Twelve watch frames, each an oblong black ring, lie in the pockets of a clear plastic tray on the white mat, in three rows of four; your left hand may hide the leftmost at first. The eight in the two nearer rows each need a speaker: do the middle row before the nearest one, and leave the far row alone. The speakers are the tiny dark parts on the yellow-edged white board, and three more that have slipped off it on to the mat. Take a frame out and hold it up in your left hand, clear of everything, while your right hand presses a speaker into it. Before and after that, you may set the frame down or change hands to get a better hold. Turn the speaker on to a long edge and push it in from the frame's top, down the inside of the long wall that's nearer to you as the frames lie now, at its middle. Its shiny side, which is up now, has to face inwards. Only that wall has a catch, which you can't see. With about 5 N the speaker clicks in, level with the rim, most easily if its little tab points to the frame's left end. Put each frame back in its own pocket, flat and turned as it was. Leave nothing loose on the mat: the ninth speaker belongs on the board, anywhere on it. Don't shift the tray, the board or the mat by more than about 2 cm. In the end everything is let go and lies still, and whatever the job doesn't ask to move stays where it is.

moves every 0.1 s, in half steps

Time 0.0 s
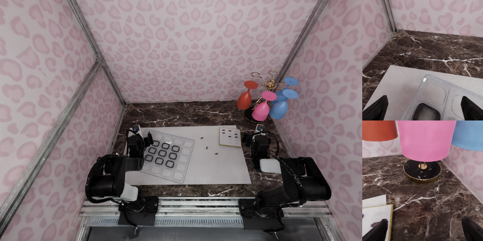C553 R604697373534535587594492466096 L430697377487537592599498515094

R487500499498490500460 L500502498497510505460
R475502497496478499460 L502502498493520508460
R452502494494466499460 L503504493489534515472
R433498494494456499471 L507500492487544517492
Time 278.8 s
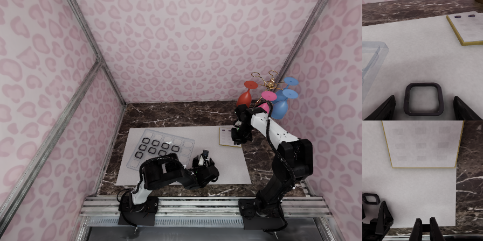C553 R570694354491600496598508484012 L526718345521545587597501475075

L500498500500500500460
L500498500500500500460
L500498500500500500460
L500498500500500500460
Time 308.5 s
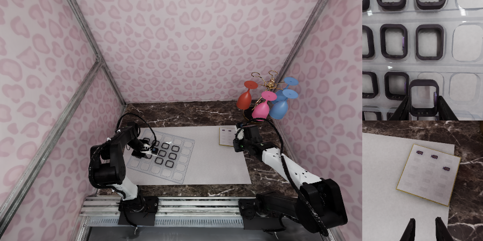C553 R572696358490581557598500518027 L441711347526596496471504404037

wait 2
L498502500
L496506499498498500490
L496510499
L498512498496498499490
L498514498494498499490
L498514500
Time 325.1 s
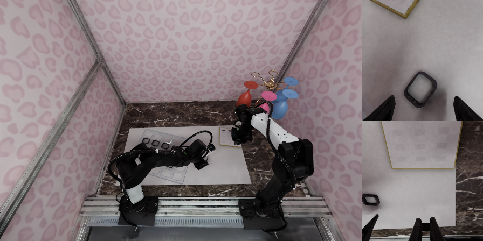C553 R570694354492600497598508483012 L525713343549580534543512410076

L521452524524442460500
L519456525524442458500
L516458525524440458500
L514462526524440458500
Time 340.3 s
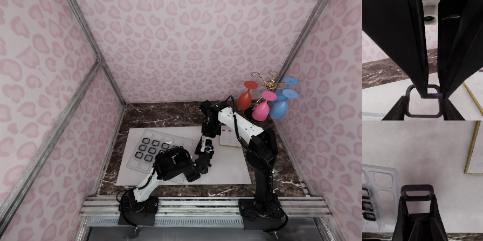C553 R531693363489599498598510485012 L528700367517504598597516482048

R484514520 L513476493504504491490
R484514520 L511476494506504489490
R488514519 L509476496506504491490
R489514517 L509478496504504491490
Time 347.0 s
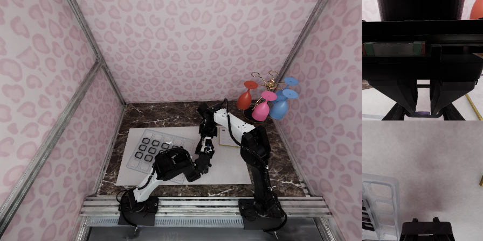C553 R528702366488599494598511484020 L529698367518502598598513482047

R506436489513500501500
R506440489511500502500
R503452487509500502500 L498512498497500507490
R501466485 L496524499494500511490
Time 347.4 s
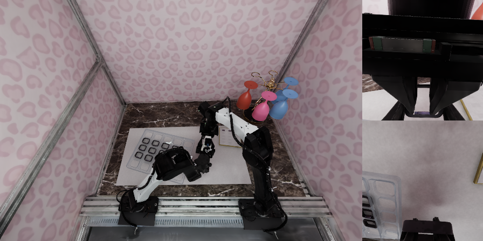C553 R529698366488599498598512485020 L530694367518498598598507482047

R499468486 L496526499495500513490
R499468488 L494526499495500513490
R499468488 L494526501495500513490
R502470489 L494526501494500511490
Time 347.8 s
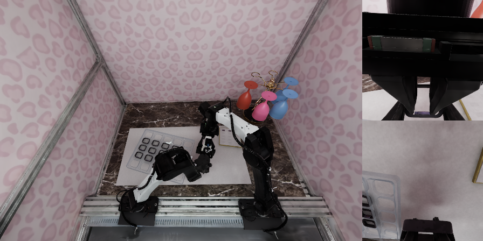C553 R529697366488599498598512485020 L530694366519498598598507482047

R500472492 L492524502494500511490
R498478492 L490524502494498511490
R498488492 L490524502494498511490
R498498492 L493516504496498509490
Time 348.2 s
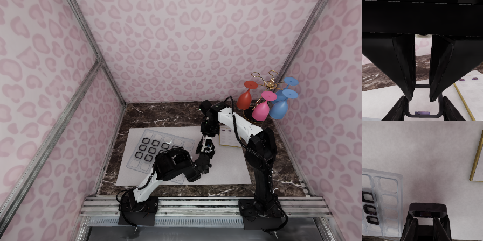C553 R529694366487599502598513485020 L530696366519500598598510481047

R499502494 L495510503497498505490
R499502494 L496504503
hold
hold
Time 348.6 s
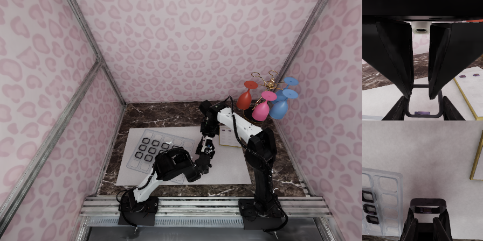C553 R529694365487599501598513485020 L530697366519502598597513481047

hold
hold
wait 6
R508490509500500500509 L498504500
R517478513500500500509 L498510500
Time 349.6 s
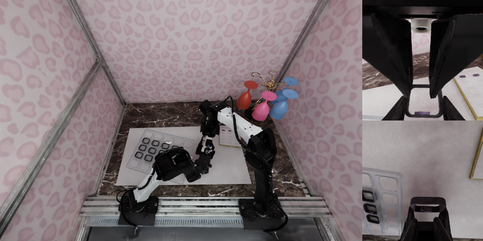C553 R529693366487599501598513485024 L530697366519502598597512481047

R546484505500500500507 L498518500
R572500493 L498528500
R598512479 L500538500
R600506479 L500550500
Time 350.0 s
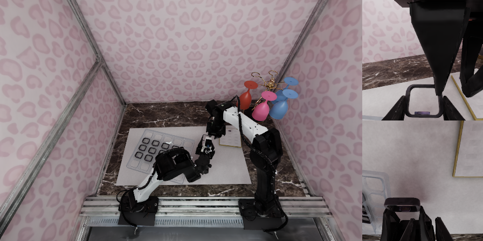C553 R540694363489599498598510482026 L530698366519501598598511481047

R590498483515490501500 L498550490489500504490
R583500487527484501500 L498540480478500503490
R580506489538478498500 L495536458464502503490
R577506498548476496500 L494530442455502501490
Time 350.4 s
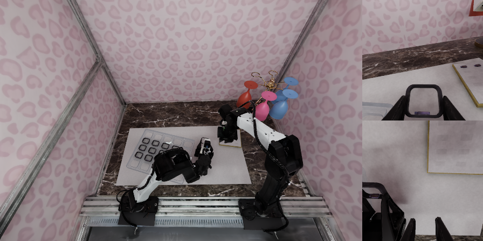C553 R553695357489599504599511487026 L528702363519511597597509480047

R570504510554476493500 L495528429449502500490
R563500519558474492500 L491546426446502505490
R556500525559474490500 L481570428445500511490
R548498525557476490500 L477582431450500517490
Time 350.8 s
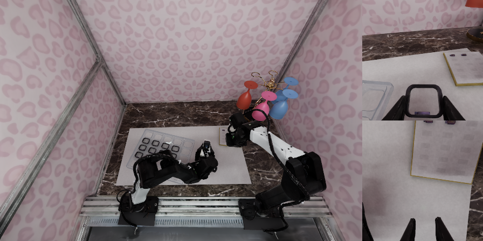C553 R563697354490596525600510501026 L529701354522531593597500477047

R534494528545482493500 L480574445462500516490
R525492532542484493500 L486564460476500511507
R521492530537486492500 L492550473485500507500
R521496520533488493500 L496544480493500506500
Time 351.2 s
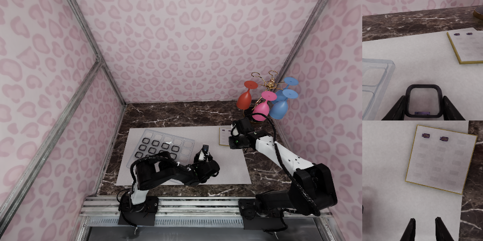C553 R566697355490591539599507510026 L526708348520543588598500478048

R520494518531490493500 L496544482495502505500
R518492519527492494500 L496544482495502507500
R516492519527492494500 L497548486498502509500
R516494517527492494500 L500546490497502507500
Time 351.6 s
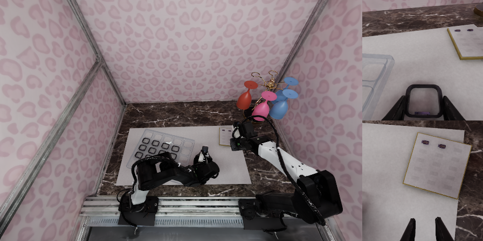C553 R568697356490587547599504515026 L526711347520544588597500478048

R515494515527492494500 L500548492497502507500
R515492515525494495500 L498544492499502506500
R512490518522496497500 L500538492499502506500
R512490518518498498500 L498532492499502506500
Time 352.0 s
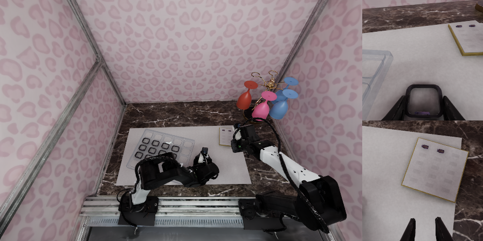C553 R569697356489584553598501518027 L526713347520544588597500478048

R509492514514500497500 L500526492499502506500
R509494512512500498500 L500526492499502506500
R508496511510500498500 L498528492500502508500
R508496509510500498500 L498528492500502508500
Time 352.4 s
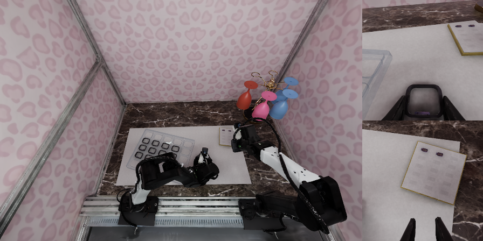C553 R569697357489583555598501518027 L526714347521544588597500477048

R508496507508500498500 L499524494499500506500
R506496507 L497514496
R503498505
hold
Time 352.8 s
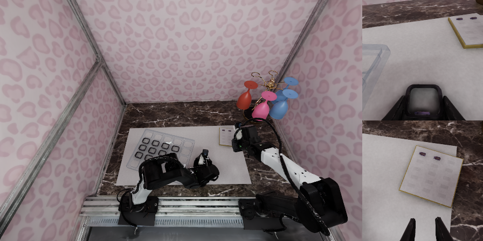C553 R570696358490581558598499518027 L526717346520545587597502477048

hold
hold
hold
L500498502500500500514
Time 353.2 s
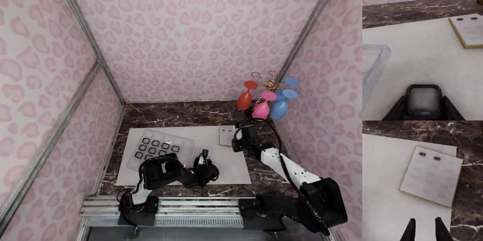C553 R570696358490581558598499518027 L526717346520545587597502477050

L500498502500500500510
L500498502500500500505
hold
hold
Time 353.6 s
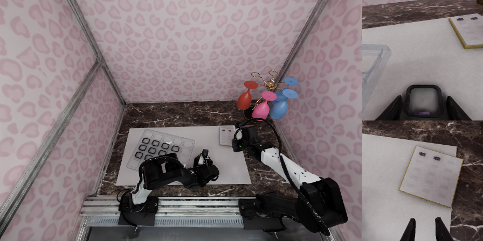C553 R570696358490581558598499518027 L526717346520545587597502477058

hold
hold
L500488500500500500510
L500478500500500500510
L502476500497510505514
